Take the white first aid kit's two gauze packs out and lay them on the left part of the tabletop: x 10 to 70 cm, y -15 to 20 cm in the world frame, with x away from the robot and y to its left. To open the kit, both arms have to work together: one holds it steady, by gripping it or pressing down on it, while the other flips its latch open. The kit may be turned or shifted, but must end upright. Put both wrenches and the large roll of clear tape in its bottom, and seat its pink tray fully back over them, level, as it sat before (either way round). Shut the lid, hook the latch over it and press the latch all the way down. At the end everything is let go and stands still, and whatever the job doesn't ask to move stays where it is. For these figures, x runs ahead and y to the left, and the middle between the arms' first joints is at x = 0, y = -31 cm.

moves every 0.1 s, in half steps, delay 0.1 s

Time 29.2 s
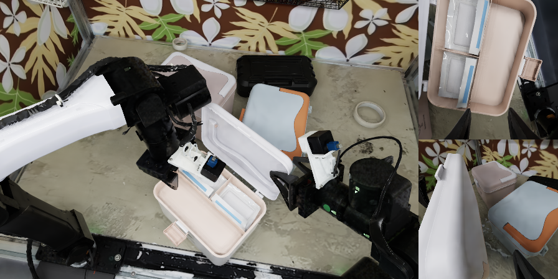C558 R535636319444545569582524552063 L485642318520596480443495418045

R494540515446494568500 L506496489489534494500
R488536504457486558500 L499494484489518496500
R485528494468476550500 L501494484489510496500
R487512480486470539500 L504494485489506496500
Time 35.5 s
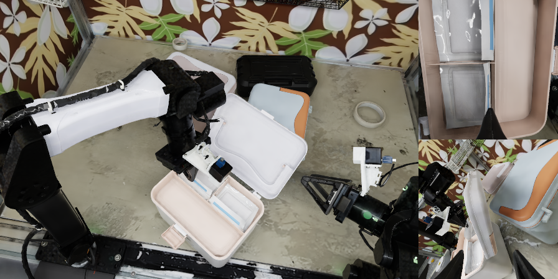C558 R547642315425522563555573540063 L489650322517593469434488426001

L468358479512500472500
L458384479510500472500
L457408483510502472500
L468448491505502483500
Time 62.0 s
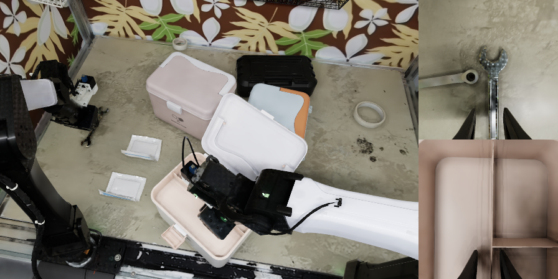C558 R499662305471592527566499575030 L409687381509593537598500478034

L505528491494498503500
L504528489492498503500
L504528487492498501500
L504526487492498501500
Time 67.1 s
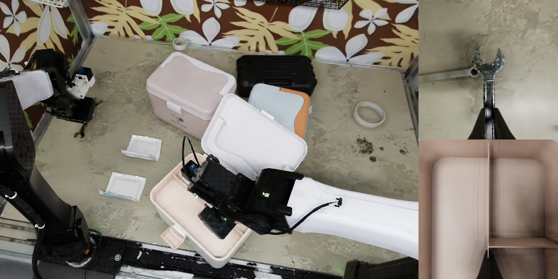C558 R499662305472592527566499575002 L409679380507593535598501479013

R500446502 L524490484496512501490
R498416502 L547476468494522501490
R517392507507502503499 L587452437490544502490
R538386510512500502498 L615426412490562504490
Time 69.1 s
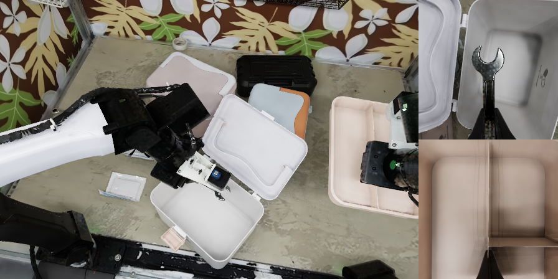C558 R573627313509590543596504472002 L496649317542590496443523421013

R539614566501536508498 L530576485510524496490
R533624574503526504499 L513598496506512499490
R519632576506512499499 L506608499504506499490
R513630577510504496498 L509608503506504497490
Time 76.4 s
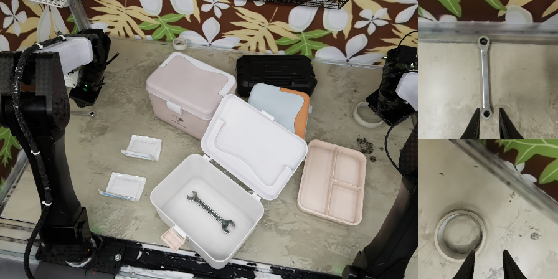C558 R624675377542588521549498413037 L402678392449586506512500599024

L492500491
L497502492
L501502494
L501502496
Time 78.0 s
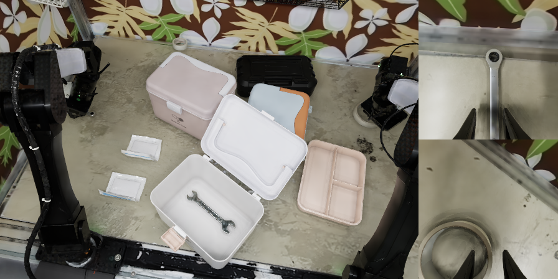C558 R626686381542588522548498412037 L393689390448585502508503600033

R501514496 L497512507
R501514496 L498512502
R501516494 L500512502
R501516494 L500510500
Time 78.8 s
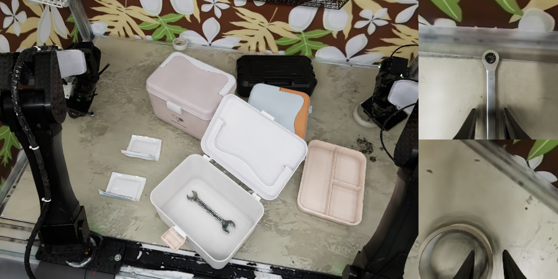C558 R627687381542588522548498413037 L393689390447585503509502600033

R497504496 L502506500
L502506500
L502506498
L502504498
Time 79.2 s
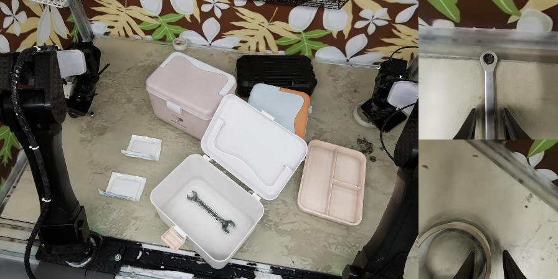C558 R627688381542588521549498413037 L393689391447585504509501600033

L502504498
L502504498
L502504498
L502504498
L502504498
R500498502500500500463 L502504498500500498467
R500498502500500500463 L502504498500500498467
R500498500500500500485 L504504497500500498486
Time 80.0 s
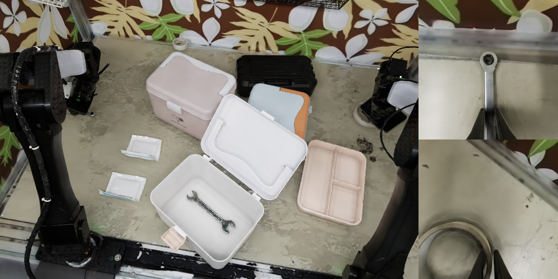C558 R627688381542588521549498413008 L392689391447585504510501600011

R500498500500500500493 L504504499500500498491
R500498500500500500493 L504498499500500498491
R500498500500500500493 L504494497500500498491
L507474495
L511456492
L520436485
L529416479
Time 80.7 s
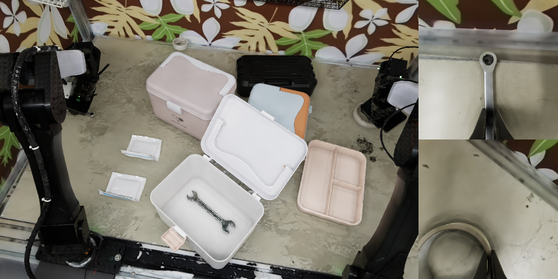C558 R627688381542588521549498413008 L392689389447585502510504599011

L526418488
L516422501510498500490
L512434512514498502490
L509442517514498502490
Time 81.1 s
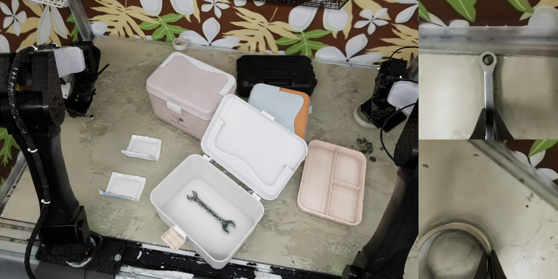C558 R627688381542588521549498413008 L394686385449586497510509599011

L509442519515500504490
L508442521517500503490
L506446521515500504490
L503460516512498502490
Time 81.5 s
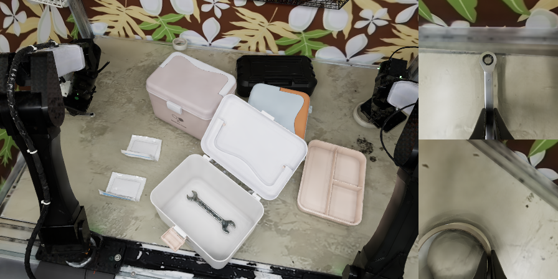C558 R627688381542588521549498413008 L395681387449586501510504599011

L499482506505498503490
L497500496
L497506494
L495506497
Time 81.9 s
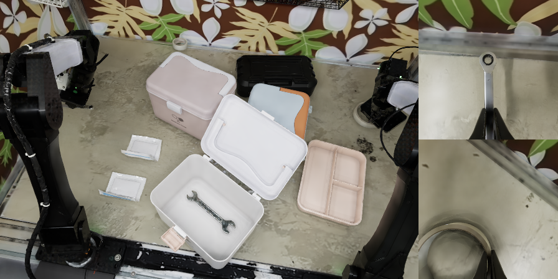C558 R627688381542588521549498413008 L396678388449586503509501600011

L496506499
L496506501
L498506500
L498506500
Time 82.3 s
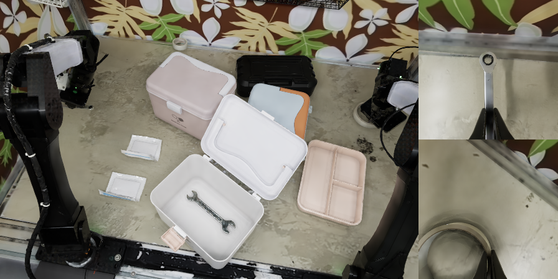C558 R627688381542588521549498413008 L395678388448585503509501600011

L500508500
L500508500
L500508500
L520496487489518494490
L542484473480536487490
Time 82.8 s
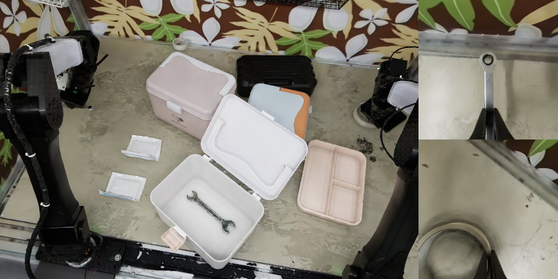C558 R627688381542588521549498413008 L395678388448585503509502600011

L577464449466564477490
L605444426456588469491
L623426413455604463491
L629422408457612459491
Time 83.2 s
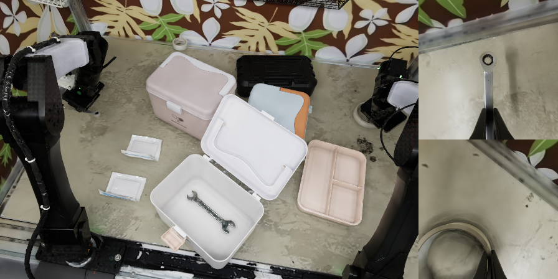C558 R627688381542588521549498413007 L407672381456590504544517588011

L627432400457618459491
L625440396459620460490
L624444392463624462490
L624444394469626461490
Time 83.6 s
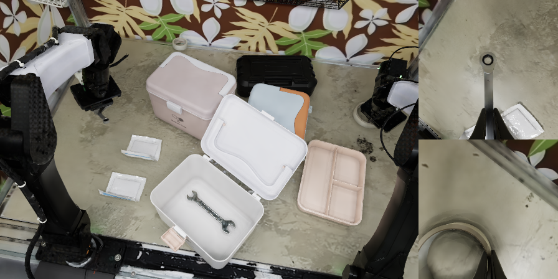C558 R627688381542588521549498413007 L426661370474596507587520546011

L622444395477628461490
L618446395482628463490
L616450395488628463490
L613452398492628465490
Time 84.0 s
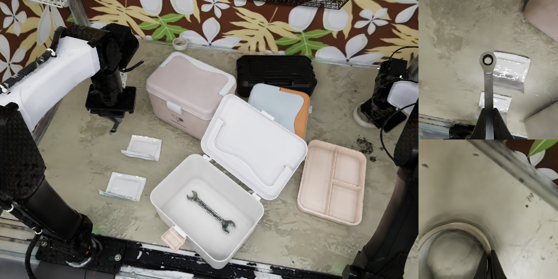C558 R627688381542588521549498413007 L444653357493599509598508484011

L609458401496626466490
L607460401498626466490
L606468403503626467490
L604470406505628467490
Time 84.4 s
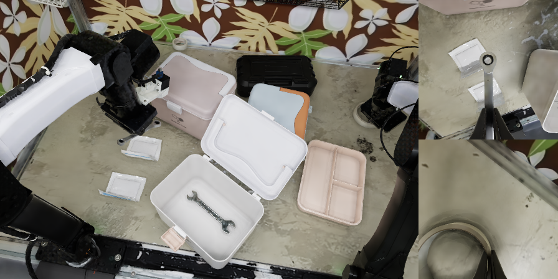C558 R627688381542588521549498413007 L460647345509599508570499428011

L602478406507628468490
L603482410509628468490
L602490408509628468490
L605494410511626466490
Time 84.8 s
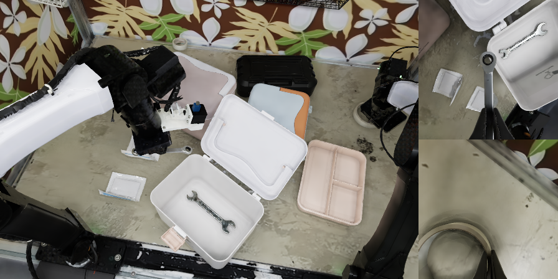C558 R627688381542588521549498413007 L475645332519598501513498401011

L607502409512626464490
L609510409512624462490
L596524421510606464490
L583534436507588466490
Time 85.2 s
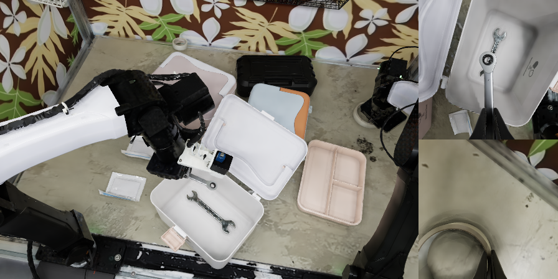C558 R627688381542588521549498413007 L490648318527596493454506411011

L558560460502558473490
L542576475498534476490
L534592484494520479490
L535594488494512479490
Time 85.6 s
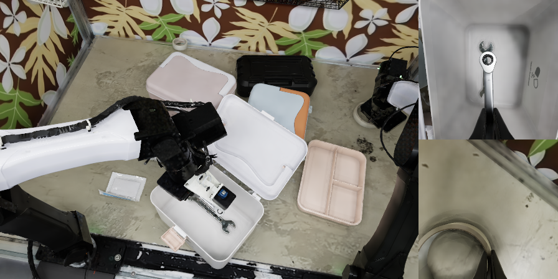C558 R627688381542588521549498413007 L492662314527596489437509423011

L539592489494510479490
L539590491494508477490
L539574493494508477490
L539558493494508477490
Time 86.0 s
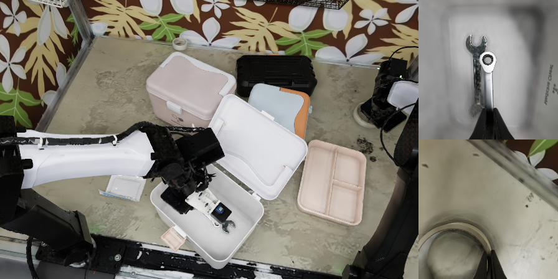C558 R627688381542588521549498413007 L492679313526596488436508424011

L539534493494506477490
L537522492494506477490
L529510489495506481490
L520508488493506485490
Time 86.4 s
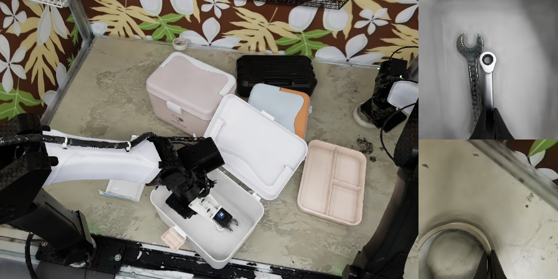C558 R627688381542588521549498413007 L495684314531594489436513424011

L512506488492504489490
L510504486492504491490
L508504485490504491490
L506504485491504493490
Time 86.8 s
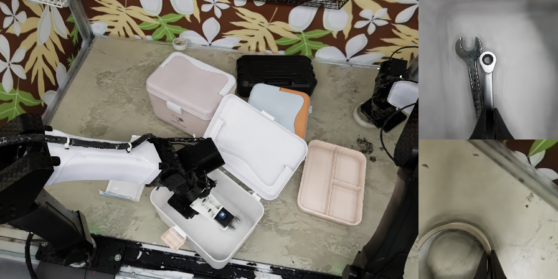C558 R627688381542588521549498413007 L496684314533594489436514425011

L504504487491504493490
L502502488493504497490
L500500490496504499490
L499500494
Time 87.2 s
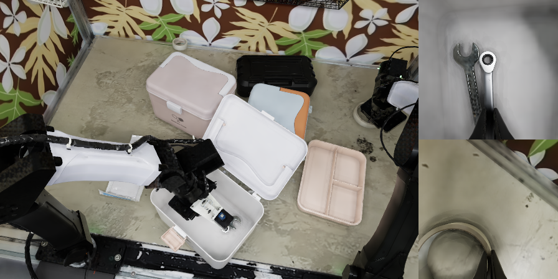C558 R627688381542588521549498413007 L497685313535593487435514425011

hold
hold
hold
hold
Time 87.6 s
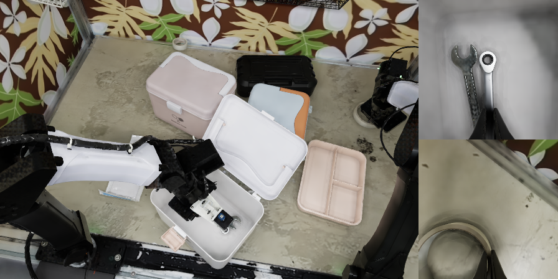C558 R627688381542588521549498413007 L497685312535592485434513426011

hold
R496482503 L500498500500500500514
R490464502 L500498500500500500514
R471432499500498502493 L500474500500500500512
R454406489498496502493 L502450502
R421378477499490506493 L505392503
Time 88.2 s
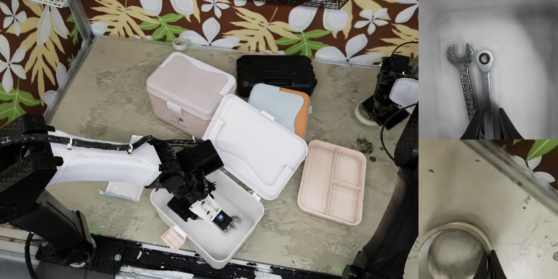C558 R626682381541589521549497413007 L495685311532593484434510426024

R389362468499484508493 L511338506503498493500
R373370454498480512493 L509324503503498493500
R371386446494480513493 L495342495
R370402436494478515493 L467390471496478513500
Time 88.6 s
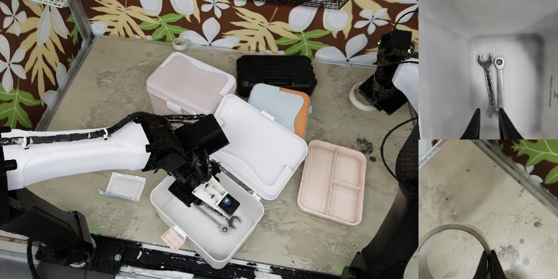C558 R609659378537589529559502419007 L500659314539591488435518426024

R367408429494476515493 L451418451495458521500
R357406422496472515493 L440438433498430525500
R354404417498470514493 L436444434506408521500
R354410413500466514493 L433458440511394514500
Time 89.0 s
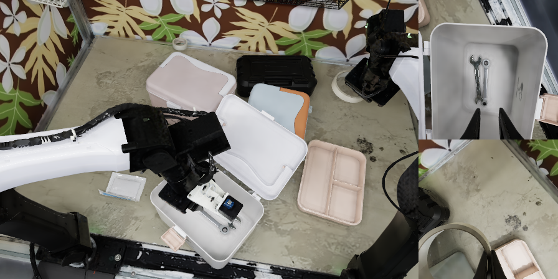C558 R588641370527589537571508430007 L494650302530595491448508415024

R356416412502462514493 L435468448513386508500
R356418412506458513493 L436478458514384498500
R355420411508454513493 L437488464514384489500
R360430414510452511493 L439498472515386479500
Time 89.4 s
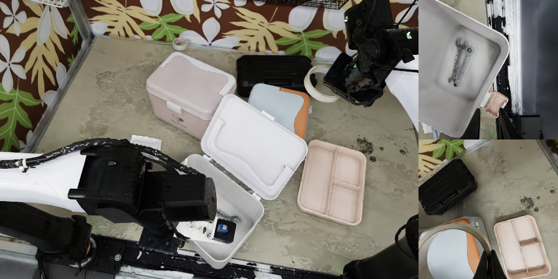C558 R565626358511588547584516449007 L483646288526596507487510401024

R367438417510450509493 L445498477517390471500
R373458420507450503493 L455502485517394459500
R378472423506446499493 L464504492516396449500
R380494425505442491493 L477516508517398434500
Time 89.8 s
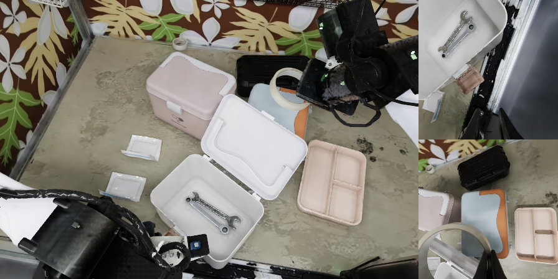C558 R543616346494584554594523476007 L473649278529593524527516405024

R384510426504440487493 L489524522519400422500
R382542424502436477493 L506524537521412417500
R380566427501432469493 L524518545519426418500
R377590429504430465493 L533498537513448433500
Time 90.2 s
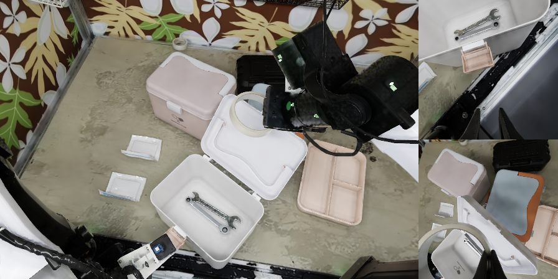C558 R523618332480585550598516511007 L467658280538580547563514424024

R377604433506428463493 L532482523508468448500
R383624440508434462493 L528474512504484463500
R388636446510436462493 L522476511506492473500
R408630461512450472493 L518478511507496479500
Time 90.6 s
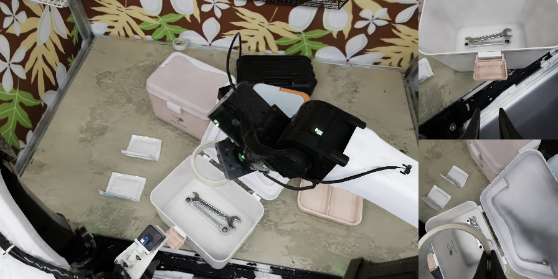C558 R505635319478588542588499547007 L469658281542574552574504433024

R426618472513460478493 L516480512507498483500
R454610491512476488493 L514482510508500487500
R472612501511486494493 L509486507507500491500
R485618505508494499493 L505490505505500493500
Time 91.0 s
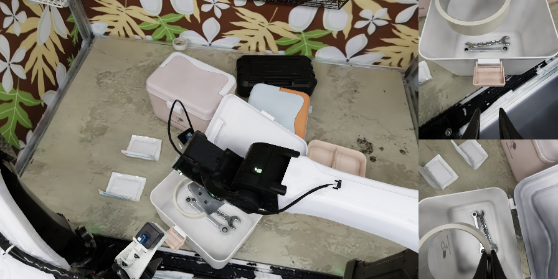C558 R497653315479589541578490561007 L471656282546570555576501435024

R487620506506496499493 L503494504
R485618507506498501493
R485616507507498503493
R487600506507500503493
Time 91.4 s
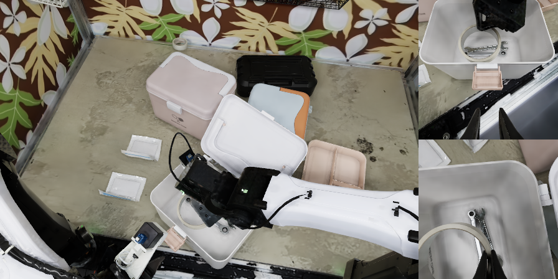C558 R497671315480589541578489562007 L472656282548568555576500434024

R487586506505500503493
R487562506505500503493
R493550505
R498536502
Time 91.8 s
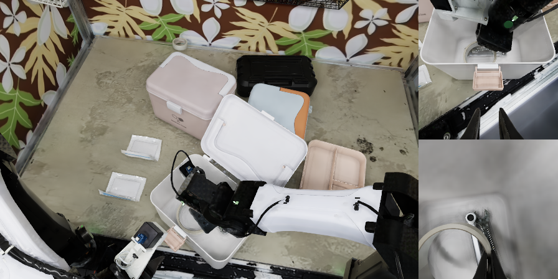C558 R495680315478588542578490562007 L471656283548568556576500434024

R504530499
R508526497
R512526496501500494493
R515528495501500492493
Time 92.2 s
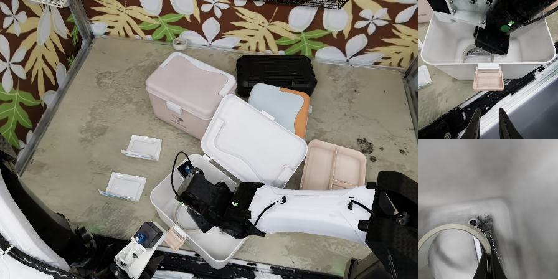C558 R494680316476587543578491562007 L471656283548568556576501434024

R515528493501500492493
R513526494499500492493
R508514497
R502504498
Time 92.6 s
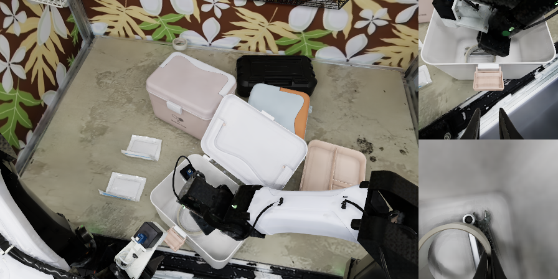C558 R496684316479588543578489562007 L471656283548568556576501434024

hold
hold
hold
hold
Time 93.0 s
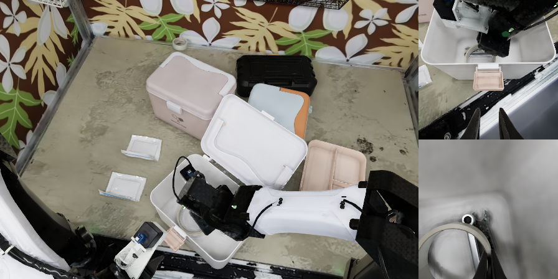C558 R496684316479588543578488562007 L471656283548568556576501434024

R500500498500500500517
R500500498500500500517
R500500498500500500514
hold
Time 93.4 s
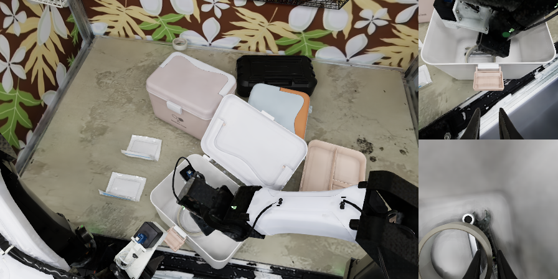C558 R496684315479588543578488562023 L471656283548568556576501434024

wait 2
R500478500
R500458500
R500406500
R494352503
R490328504503500506500
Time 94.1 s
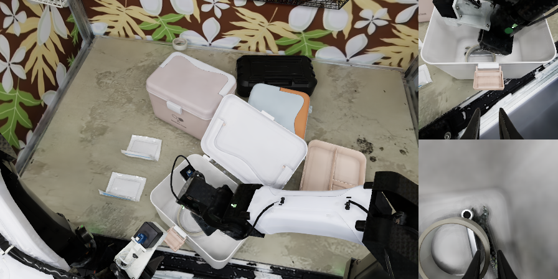C558 R496676315480588543577487562023 L471656283547568556576501435024

R500342500
R532386487495502495500
R557418478489506494500
R598422466484516501500
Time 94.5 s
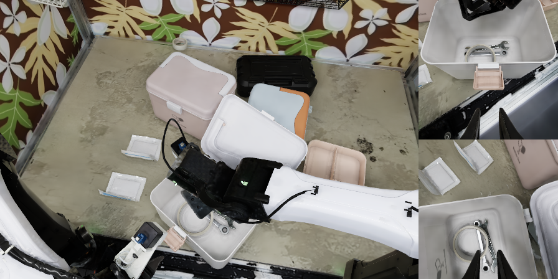C558 R495655316477587544578489562023 L471656283547568556576501435024

R623412459479526510500
R648412453477540520500
R666430450474548525500
R668464450473552523500
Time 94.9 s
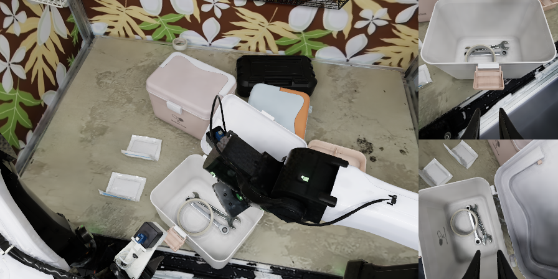C558 R514640311475587543587500550023 L471656283547568556576501435024

R662490453473556519500
R647512468476558516500
R636524479480562515500
R622544500485562509500
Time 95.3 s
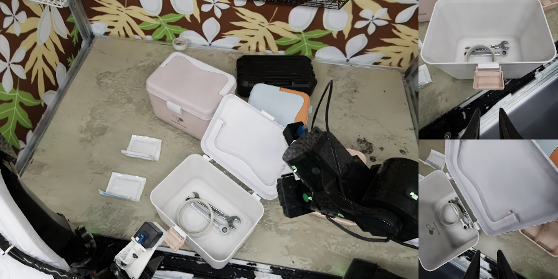C558 R539639308480588544597512520023 L471656283547568556576501435024

R610556514488562504500
R594572531489554498500
R583580545491546495500
R570582555495534493500
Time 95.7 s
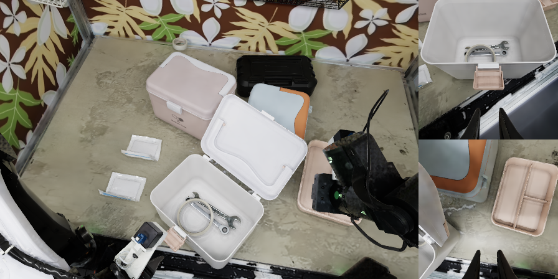C558 R558650311498591542598509485023 L471656283547568556576501435024

R561582565499526492500
R558580571501518492500
R561578577505512493500
R555564572509508494500
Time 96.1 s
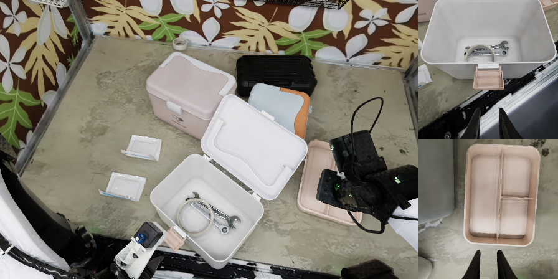C558 R570667318512594532595499469023 L471656283547568556576501435024

R543550566513502496500
R521520551516498499500
R506500537514496502500
R500490526511496502500
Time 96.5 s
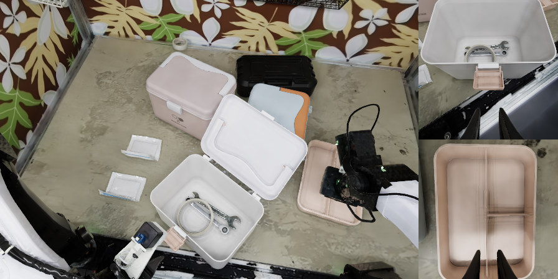C558 R576675324515593534594497467023 L471656283547568556576501435024

R499490516507498503500
R500492510
R499494508
R499494506
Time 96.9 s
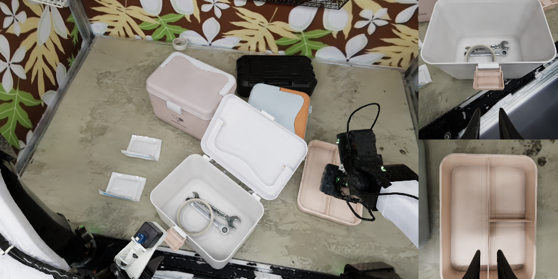C558 R576675325515592536594498467023 L471656283547568556576501435024

R497494507
R497494505
R499494504
R499494504
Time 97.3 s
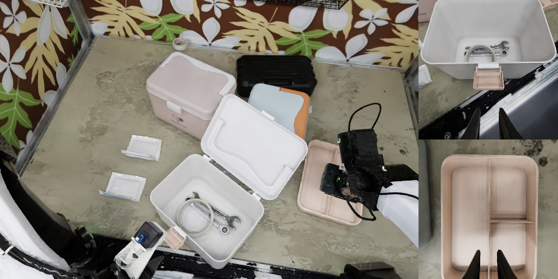C558 R576675325514592536595499468023 L471656283547568556576501435024

R501494504
R501496504
hold
hold
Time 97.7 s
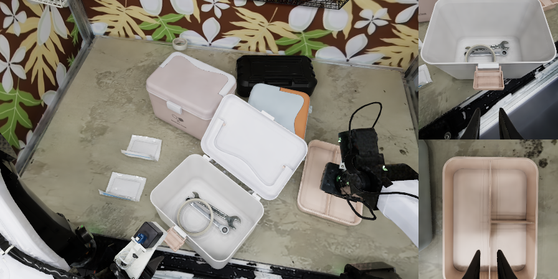C558 R575674326513592536595499468023 L471656283547568556576501435024

hold
R503508504500500500507
R503516506500500500507
R506536509
R508552511
R507566507
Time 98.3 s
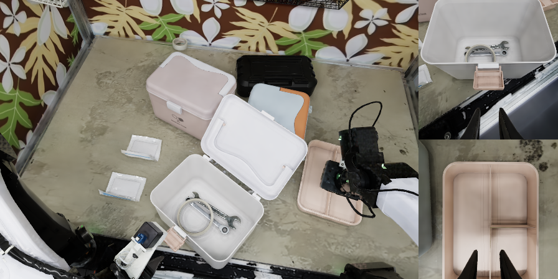C558 R576676328514592537594499467030 L471656283547568556576501435024

R505570505
R501554506
R501540506
R501526504
